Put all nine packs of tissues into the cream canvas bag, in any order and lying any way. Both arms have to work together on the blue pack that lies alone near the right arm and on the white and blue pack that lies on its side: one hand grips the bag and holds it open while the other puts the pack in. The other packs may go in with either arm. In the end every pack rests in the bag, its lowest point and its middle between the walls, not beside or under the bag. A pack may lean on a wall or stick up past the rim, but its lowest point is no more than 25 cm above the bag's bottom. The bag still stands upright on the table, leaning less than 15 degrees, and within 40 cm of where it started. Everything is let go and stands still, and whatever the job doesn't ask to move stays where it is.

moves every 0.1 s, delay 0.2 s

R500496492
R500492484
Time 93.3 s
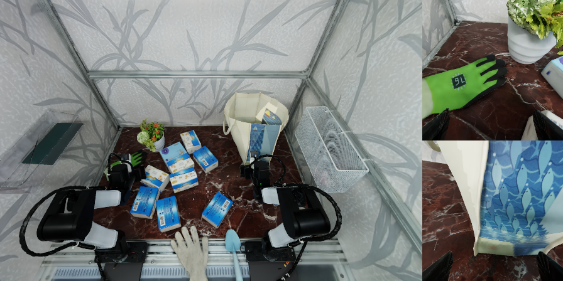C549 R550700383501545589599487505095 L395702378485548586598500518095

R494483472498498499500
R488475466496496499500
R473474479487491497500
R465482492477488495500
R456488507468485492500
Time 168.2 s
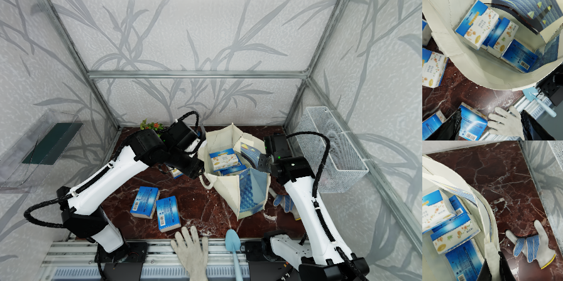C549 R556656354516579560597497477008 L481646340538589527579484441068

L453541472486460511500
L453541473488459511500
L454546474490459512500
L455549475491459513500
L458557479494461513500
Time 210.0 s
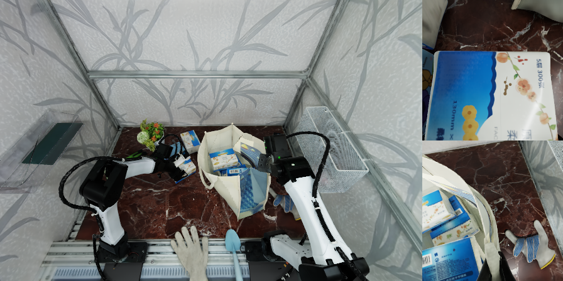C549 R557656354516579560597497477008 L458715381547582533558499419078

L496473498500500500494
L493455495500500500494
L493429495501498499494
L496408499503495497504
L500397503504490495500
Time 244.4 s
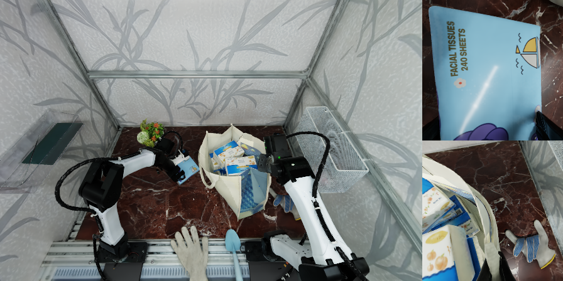C549 R556656354516579560597497477008 L455711375536591519562491422095

L484526499500495512500
L482526498499496512500
L481527497498496512500
L480527497498496513500
L481527496498496513500
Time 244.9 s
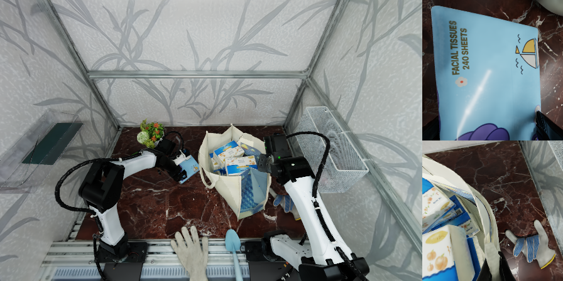C549 R556656354516579560597497477008 L457711376537590522563493423095

L481527496497496513500
L480527495497496513500
L480527495497496513500
L480527495497496513500
L480527495497496512500
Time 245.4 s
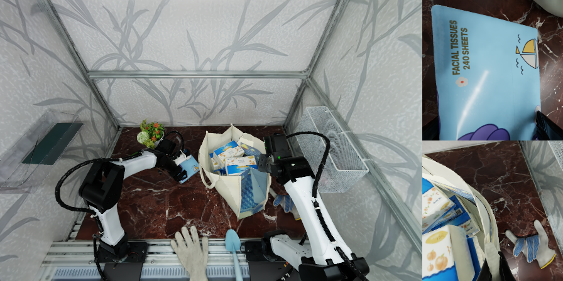C549 R556656354516579560597497477008 L457711376537590523563494423095

L480527494496496512500
L500500500500500500500
hold
hold
L498502500
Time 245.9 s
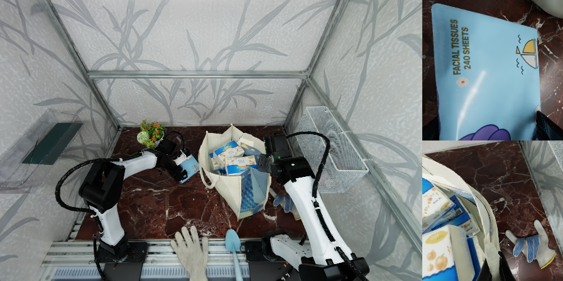C549 R556656354516579560597497477008 L458711376537590523563494423095

L498502500
L497501500
L497500501
L495497504
L493495506
L491491509
L489488511
L491481511498499504500
L494474509497498507500
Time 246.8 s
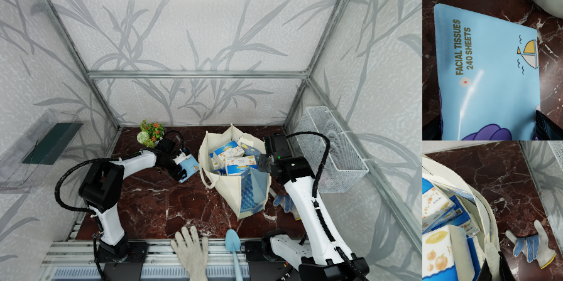C549 R556656354516579560597497477008 L456710377536590523563494423095

L500469507496498509500
L504469501495498511500
L507476496494498510500
L508482491493498510500
L505489491493497507500
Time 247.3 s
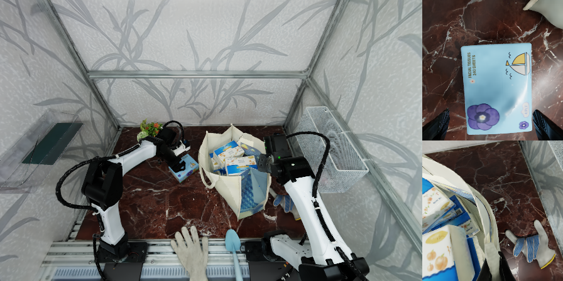C549 R556656354516579560597497477008 L456698383526594522564500423095

L502492493494496506500
L500494495496497503500
L500495497497497501500
L502495499
L504494501
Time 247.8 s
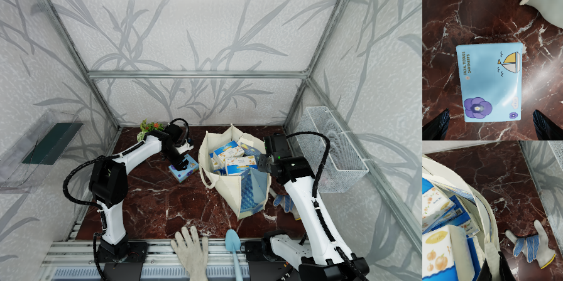C549 R556656354516579560597497477008 L456696380518597517565501424095

L504494502
L504494502
L504495502
L504497501
L503499500
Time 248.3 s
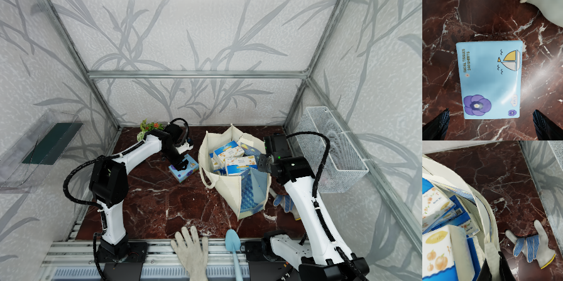C549 R556656354516579560597497477008 L456695381518597517567500425095

hold
hold
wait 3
L500504502499501499500
L500509504498501498500
L500518509496502495500
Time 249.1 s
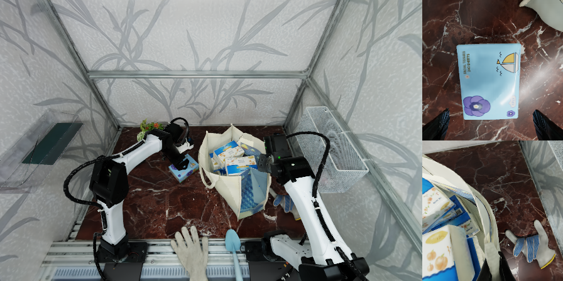C549 R556656354516579560597497477008 L457695381519597516567500426095

L500525513494502492500
L499526515496502492500
L500524515498502492500
L503518511501502494500
L505516508502503496500
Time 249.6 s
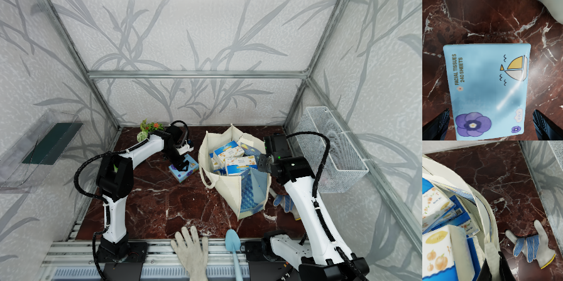C549 R556656354516579560597497477008 L457704382524597508566490426095

L504513502502502497500
L504512497
L505509494
L506504494
L506504495
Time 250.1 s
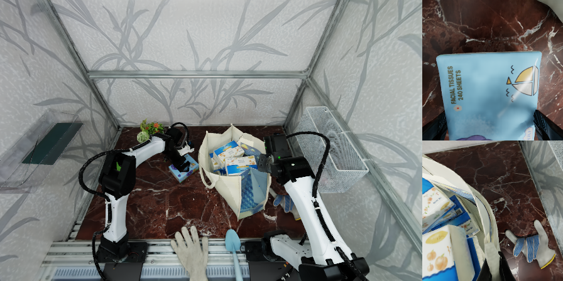C549 R556656354516579560597497477008 L459709384527596508565487425095

L506505494
L505506494
L504507494
L504507494
L503508494
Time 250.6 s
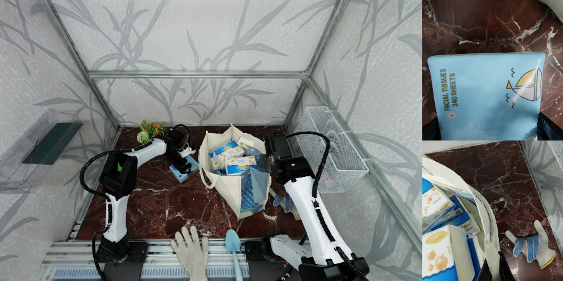C549 R556656354516579560597497477008 L461711383528596508565488425095

L503508494
L502508494
L501506494
L500505494
L499505495
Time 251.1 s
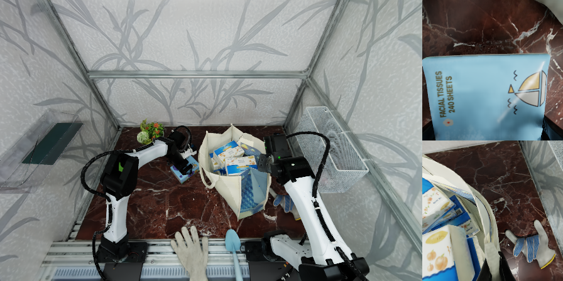C549 R556656354516579560597497477008 L462713383529595509565488425095

L499504495
L499504495
L498504495
L498502495
L498501496
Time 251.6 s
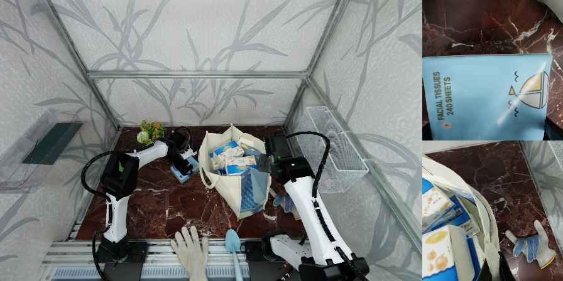C549 R556656354516579560597497477008 L462713382529595510565488425095

L499499497
L499498497
L499498498
L498498498
L498497499
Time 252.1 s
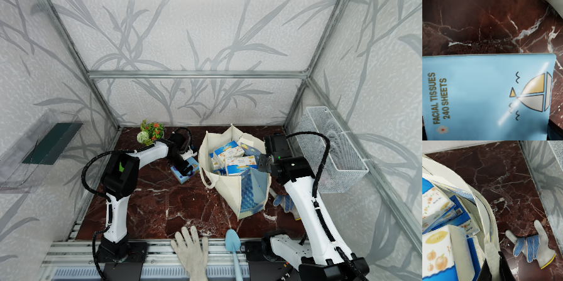C549 R556656354516579560597497477008 L463715382529595509564488424095

L498497499
L499498500
L499498501
L500498502
L500498502
L500498502
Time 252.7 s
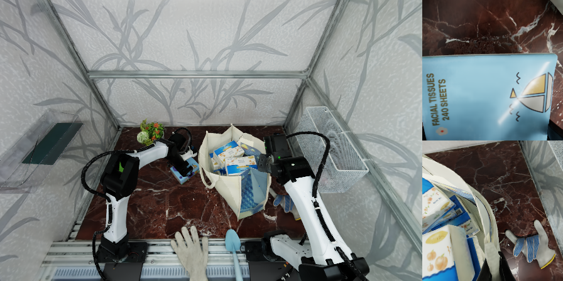C549 R556656354516579560597497477008 L462714381528596508564487425095

L500498502
L500500503502499501500
L501502503503499502500
L501505503505498504500
L502508503506498505500
L502510504507497505500
L502511504507497505500
L502510504506497504500
L502509504504498502500
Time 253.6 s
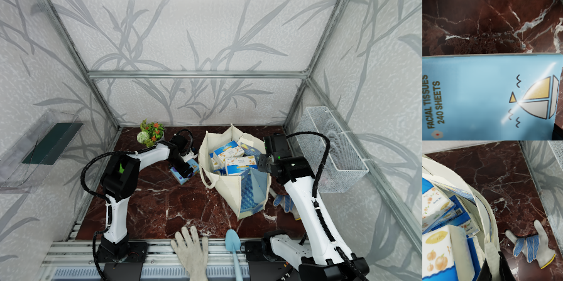C549 R556656354516579560597497477008 L462716380522597514566496425095

L502508504
L502507503
L502506503
L502506503
L502506503
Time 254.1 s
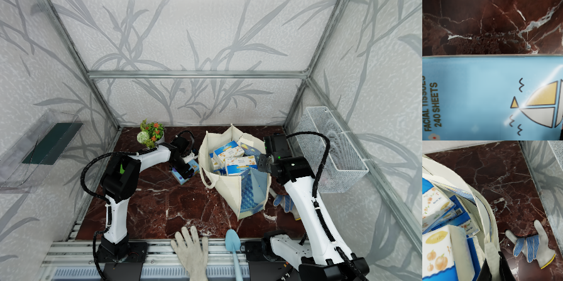C549 R556656354516579560597497477008 L462717381520597516567499426095

L502505503
L502505503
L502504502
L502504502
L501504501
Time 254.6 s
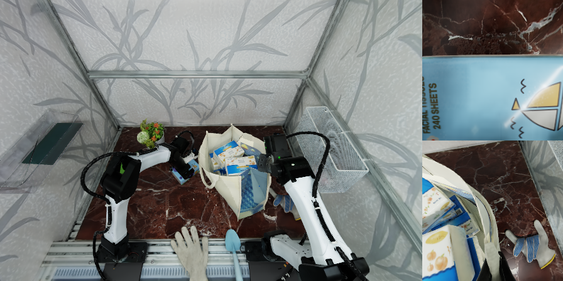C549 R556656354516579560597497477008 L462717381520596518567500426095

L500504501
L500504500
L500504500
L499504500
L499503500
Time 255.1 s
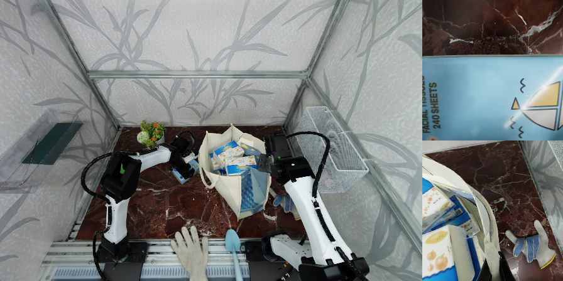C549 R556656354516579560597497477008 L463717381520596518567500426095

L499502499
L499502499
hold
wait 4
R500500500500500500540 L499500499499500501495
R500499500500500500540 L499499499499500501495
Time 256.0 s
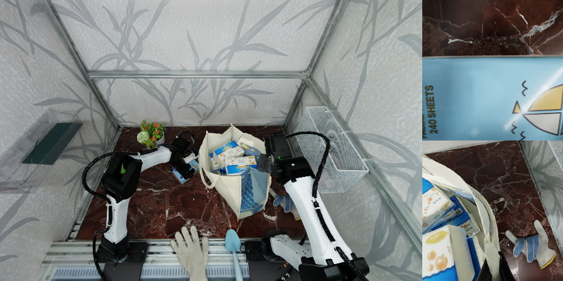C549 R556656354516579560597497477008 L463718382520596518567500426095

R500501498499500500540 L499499499500500501495
R500505494496499500537 L500499499500500500494
R500506493496499500528 L500499499499500500495
R500506493496499500510 L500499499499500500495
R499502494496499500500 L499494499500500500507
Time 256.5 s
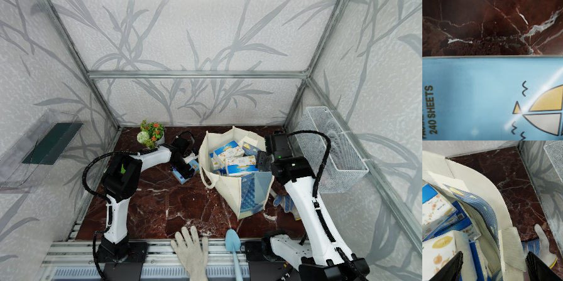C549 R557654356517576563597498477077 L463718382520596518567500426092

R499498495496499500500 L499490500
R499480497497499500500 L498472499
R499466499 L497455497
R493452496497493496500 L495430492500501494500
R487448490496487492500 L495408490502502487500
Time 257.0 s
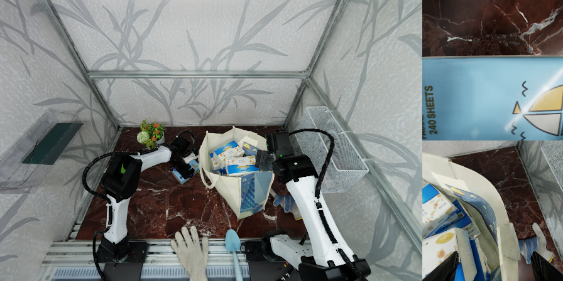C549 R557647356517576563597498477082 L462717380518597514567498426092

R480460483494479486500 L497389485505505476500
R477474479493473481500 L497383482507507469500
R477490477492471477500 L501388473508512465500
R478495480493469475500 L508395467509517463500
R478497483496469474500 L519402462512522463500
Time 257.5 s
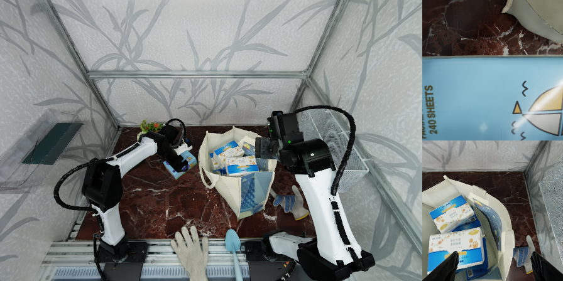C549 R549626353509572569599489498082 L458690375535593514565487425091

R478496485498469474500 L527406460515525463500
R478496486500468474500 L536413459519529466500
R479494487501468474500 L540419459521531468500
R479494487503469475500 L543428461523531471500
R478495487504469475500 L546431462524531472500
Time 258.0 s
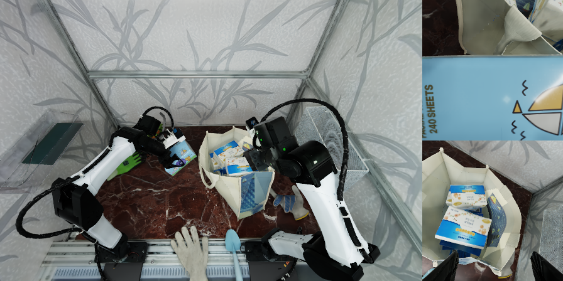C549 R537622345498570571582461541082 L465660363571570509536476410091

R478496487505469475500 L541435468525528474500
R480496488506469475500 L534438472524524476500
R480495488507469475500 L523444480522518479500
R479495488508469475500 L516448484519514481500
R478495488509469475500 L509453488516510485500
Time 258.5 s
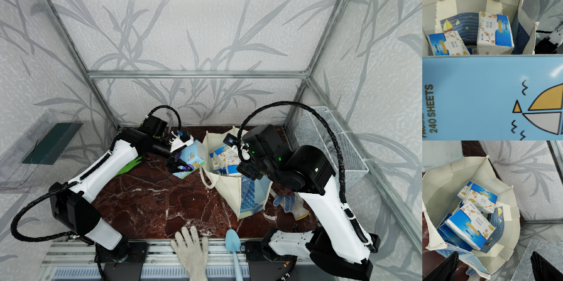C549 R527620340488567573549440563082 L478651353583555495506483402091

R478496488510470475500 L506457490514507487500
R477497489511471475500 L504460491513506488500
R476496490512471475500 L503463491512505489500
R475497491514471475500 L502464492512505489500
R473497492515471476500 L502464492512504490500
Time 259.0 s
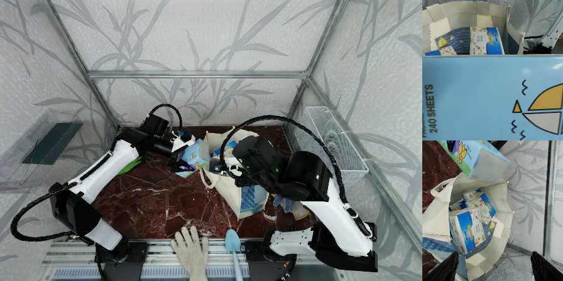C549 R518618333476564573503425566082 L481647352586550493499488401091

R471498493515472476500 L502468492510504491500
R470501494516472475500 L502477495507503493500
R468503495517473474500 L502489498503502497500
R466505495518473473500
R463508498518474474500 L500505502
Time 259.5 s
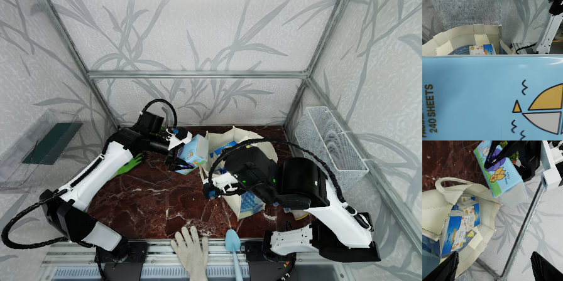C549 R509616328465559573460420545082 L481637349590542494494499400091

R462510501518476474500 L500507502
R463515510516481478500 L500507502
R464518517513485483500 L500507502
R472517519508490489500 L500507502
R478513517505494495500 L500506502
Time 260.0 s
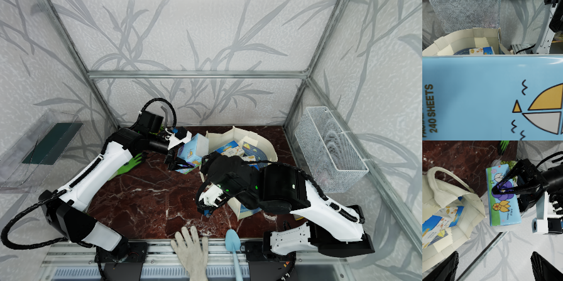C549 R498619327459555573429431513082 L482636349591542494493501400091

R483508509502495498500 L499504501
R486508503500496499500
R489507501499496499500
R491508501499497499500
R492508501
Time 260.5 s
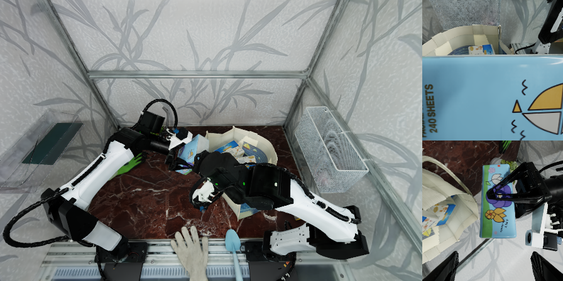C549 R493621332459553574425434505082 L482638349590543493493498400091

R493509500
R494508500
R496506500
R497503500
hold
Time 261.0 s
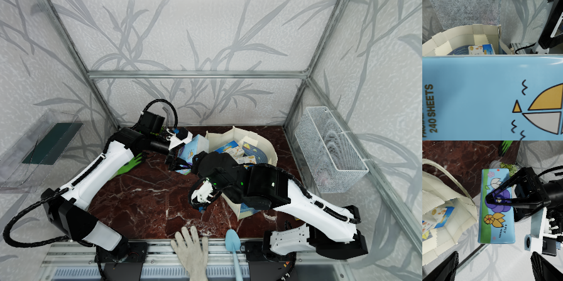C549 R492622332458554573424435504082 L482638349590543493493498400091

hold
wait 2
R499502504
R497505507
R492511515
R487515520
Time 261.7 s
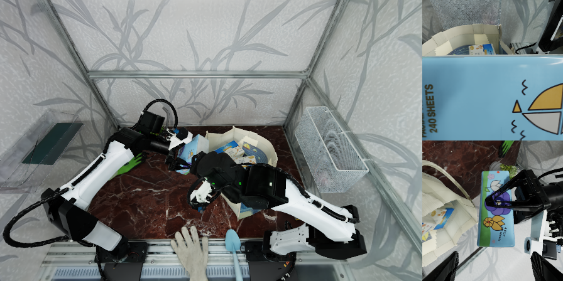C549 R491623333458554573424435505082 L482638350590543493493498400091

R483517524
R480517525500499501500
R481512521
R483508517501498503500
R487504511501498503500
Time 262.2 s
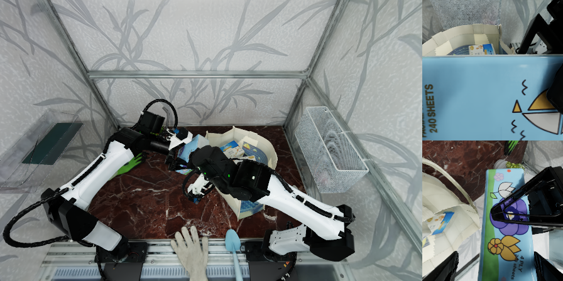C549 R488631342461556573423437507082 L482638350590543493493498400091

R491501508501498503500
R494499504
R496499502
R497500500
hold
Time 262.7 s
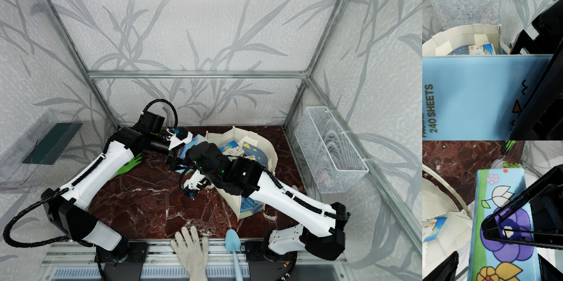C549 R484633346459555573424435506082 L482638350590543493493498400091

hold
hold
R499500500500500499492 L500499500500500499514
R499500500500500499492
R500500500500500500484
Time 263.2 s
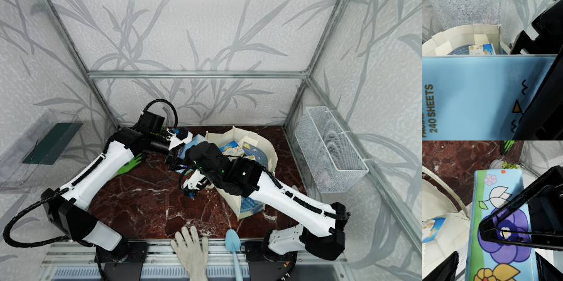C549 R484633346458554573424435505081 L482638350590543493493498400092

R501498499501500500484 L501499499
R501497499501500500484 L501498499
R501497499501500500484
R502497500500501500484
R503498500500501500484
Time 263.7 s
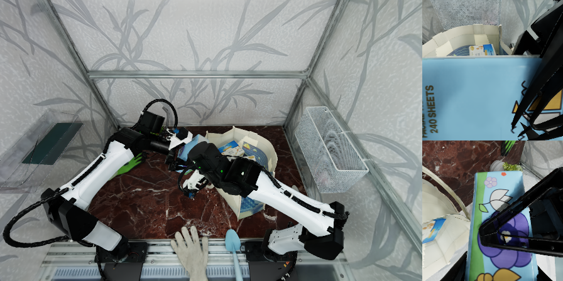C549 R483634346458555573424435505054 L482638350590543494493499400095

R503498500500501500484 L496497499
R503498500500501500484 L492496500
R502498499500501500492 L484489499
R502498500500501500492 L474483500
R503498500500501500492 L466478501
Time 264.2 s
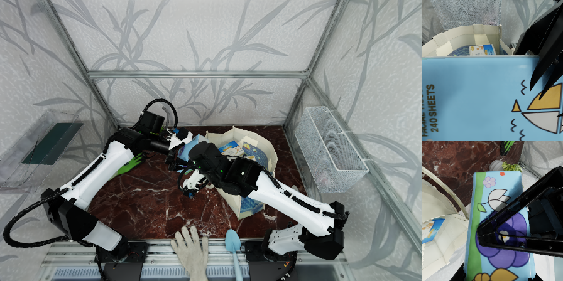C549 R483633346458554573424435505044 L482638350590543493493499400095

R506504500499501497490 L462478502
R510511500498502494490 L466485502
R513517499497503491490 L470490501
R515519499497503490490 L475494501
R516520500497503490490 L479495501
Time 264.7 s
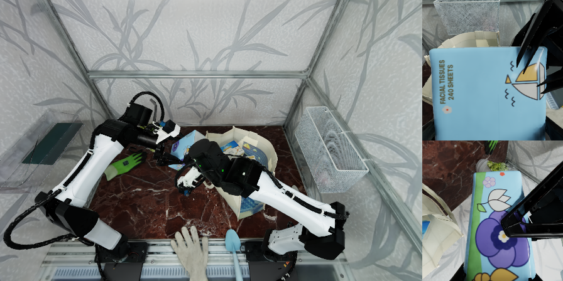C549 R479628346451548573431428501044 L472629350591541493492501400096

R510514500498502493490 L487499500
R497496501 L496505497496501502500
R490487501503498507490 L498509498494501502500
R489486501503498508490 L499508499495501502500
R489486501503498507490 L499508500495501502500
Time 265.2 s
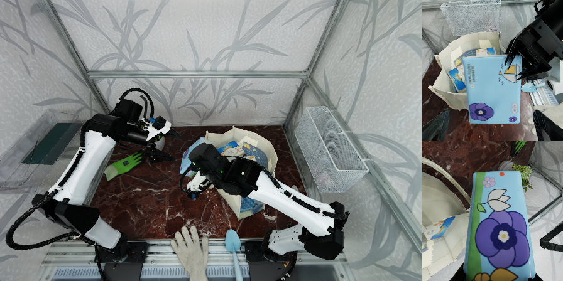C549 R486636346464559572420440508044 L467625351591541496494504400096

R490487501503498507490 L499508500495501502500
R492489501502498506490 L499507500495500501500
R494491500501499505490 L499504500497500501500
R496495499500499503490
R498497499
